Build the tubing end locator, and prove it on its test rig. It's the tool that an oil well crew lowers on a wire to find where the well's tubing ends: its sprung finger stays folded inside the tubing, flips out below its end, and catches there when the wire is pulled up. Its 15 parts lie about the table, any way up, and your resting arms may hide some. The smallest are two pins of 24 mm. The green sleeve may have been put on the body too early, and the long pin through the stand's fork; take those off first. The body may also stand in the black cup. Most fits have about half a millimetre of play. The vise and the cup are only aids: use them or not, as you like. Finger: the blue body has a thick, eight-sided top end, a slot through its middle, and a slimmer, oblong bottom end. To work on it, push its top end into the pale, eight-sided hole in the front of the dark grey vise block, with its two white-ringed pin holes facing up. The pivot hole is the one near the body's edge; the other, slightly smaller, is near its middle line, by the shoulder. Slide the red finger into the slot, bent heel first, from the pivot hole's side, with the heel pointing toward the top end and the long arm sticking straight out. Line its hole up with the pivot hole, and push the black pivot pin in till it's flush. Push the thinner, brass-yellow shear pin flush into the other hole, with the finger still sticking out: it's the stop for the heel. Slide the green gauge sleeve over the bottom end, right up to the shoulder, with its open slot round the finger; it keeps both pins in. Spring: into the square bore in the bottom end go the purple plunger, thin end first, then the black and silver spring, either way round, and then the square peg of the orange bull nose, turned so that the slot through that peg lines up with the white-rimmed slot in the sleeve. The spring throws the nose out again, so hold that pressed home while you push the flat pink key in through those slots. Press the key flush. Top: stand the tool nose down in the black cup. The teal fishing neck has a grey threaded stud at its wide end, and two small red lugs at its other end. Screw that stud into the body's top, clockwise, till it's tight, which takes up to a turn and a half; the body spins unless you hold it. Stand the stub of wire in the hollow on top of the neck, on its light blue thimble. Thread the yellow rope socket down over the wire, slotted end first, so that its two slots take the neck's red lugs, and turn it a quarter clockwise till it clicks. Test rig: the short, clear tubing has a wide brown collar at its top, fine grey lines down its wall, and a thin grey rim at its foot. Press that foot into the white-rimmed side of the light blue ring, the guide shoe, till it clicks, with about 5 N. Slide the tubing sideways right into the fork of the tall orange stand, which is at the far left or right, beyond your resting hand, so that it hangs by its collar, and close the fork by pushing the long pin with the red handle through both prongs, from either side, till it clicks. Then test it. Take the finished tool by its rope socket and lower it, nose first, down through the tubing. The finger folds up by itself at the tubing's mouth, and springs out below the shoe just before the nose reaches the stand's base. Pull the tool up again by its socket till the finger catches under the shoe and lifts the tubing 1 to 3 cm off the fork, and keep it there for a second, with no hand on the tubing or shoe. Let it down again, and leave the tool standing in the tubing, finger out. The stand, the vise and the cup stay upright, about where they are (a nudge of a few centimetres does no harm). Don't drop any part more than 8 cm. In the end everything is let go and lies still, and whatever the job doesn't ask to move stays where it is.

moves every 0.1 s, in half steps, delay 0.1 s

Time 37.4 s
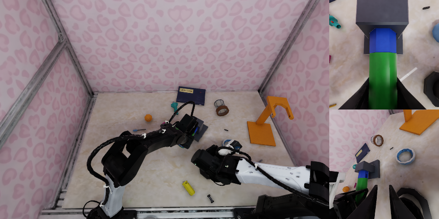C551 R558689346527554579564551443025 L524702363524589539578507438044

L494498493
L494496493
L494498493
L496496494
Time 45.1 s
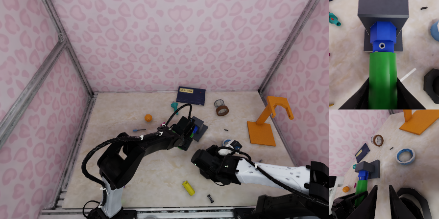C551 R558689346527554579564551443025 L522702361527587540578505438044

L458506449
L459506447
L459506447
L459506447
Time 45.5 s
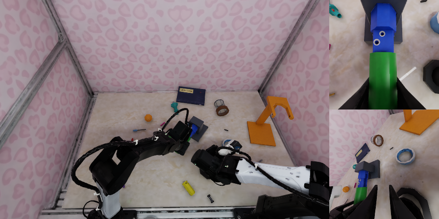C551 R558689346527554579564551443025 L518702355527588540578505438044

L458506449
L462504450
L473486459506504496490
L479480461507504494490
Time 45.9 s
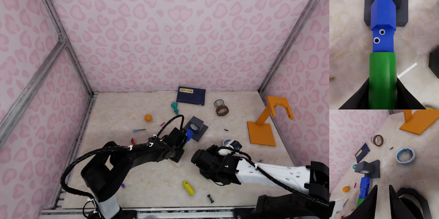C551 R558689346527554579564551443025 L511706348523590537579505439044

L479488461507504494490
L482490465507502494490
L486498471506502491490
L493504480506502491490
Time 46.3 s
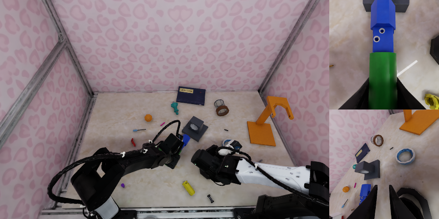C551 R558689346527554579564551443025 L506707340521591535578506438044

L500502489508504490490
L511500500509504489490
L515498506512504487490
L516502504511504489490
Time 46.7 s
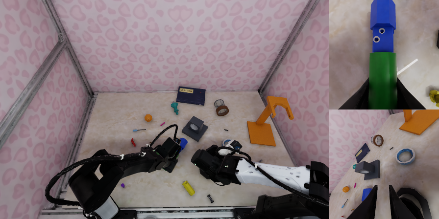C551 R558689346527554579564551443025 L503710337520592534579506439044

L512508503508504490490
L512506503507504492490
L512510503505504493490
L510514502505504493490
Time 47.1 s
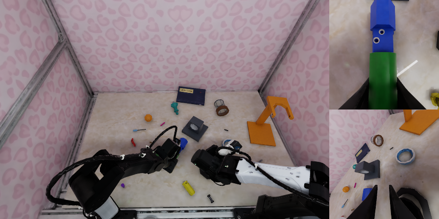C551 R558689346527554579564551443025 L504710337522591536579505439044

L509516499505504493490
L507512499504504495490
L506510496503504497490
L504508495
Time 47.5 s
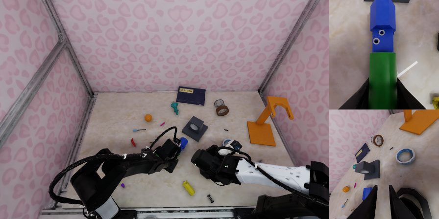C551 R558689346527554579564551443025 L504712338523590537579505439044

L502508494
L503508493
L503508493
L502506494
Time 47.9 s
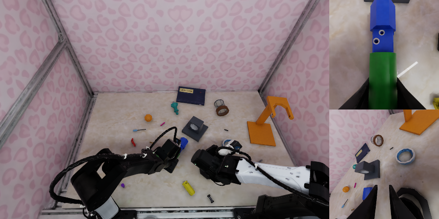C551 R558689346527554579564551443025 L505712338524589538579505439044

L502506494
L502504494
L500504494
L500502494
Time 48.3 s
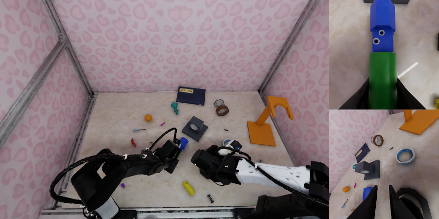C551 R558689346527554579564551443025 L505712338524589539579505439044

L500502494
L500502494
L500502494
L500502496
L497502497
L497502497
